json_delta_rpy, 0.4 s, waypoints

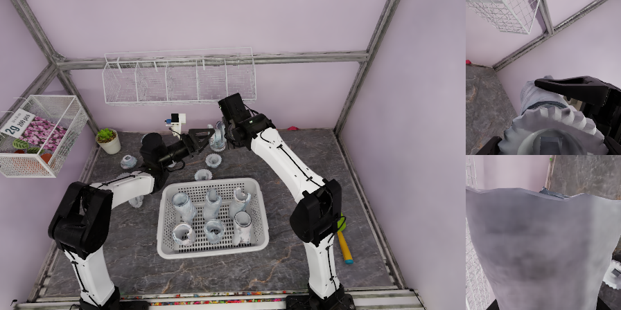R 490 -63 274, 71 12 -70, -68 -17 -72, 55. L 462 14 287, 47 -88 11, -49 -16 86, 70. Camera -116 -50 876, 64 -1 -77, -3 -100 -1

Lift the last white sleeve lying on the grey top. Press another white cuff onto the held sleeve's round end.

{"right": {"position": {"x": 0.2, "y": -0.5, "z": 0.4}, "rotation": {"roll": 0.2, "pitch": 0.3, "yaw": 0.2}, "grip": 0.16}, "left": {"position": {"x": 2.9, "y": -4.8, "z": 0.5}, "rotation": {"roll": 1.7, "pitch": 0.6, "yaw": -1.1}, "grip": 0.33}}
